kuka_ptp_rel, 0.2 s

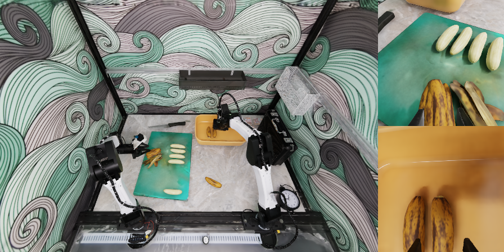R joints 17 136 116 -40 0 20, 556 -134 73, 48 15 -86, -1 -98 -18, 40. L joints 25 114 72 -51 59 92, 373 313 87, 33 -80 -50, -92 -39 0, 30. Camera -134 62 892, 65 0 -76, 0 -100 0

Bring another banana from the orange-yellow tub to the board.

R: PTP_REL {A1 -0.03, A2 0.11, A3 0.17, A4 -0.07, A5 0.01, A6 0.00}
R: GRIP(40.0)
L: GRIP(30.6)
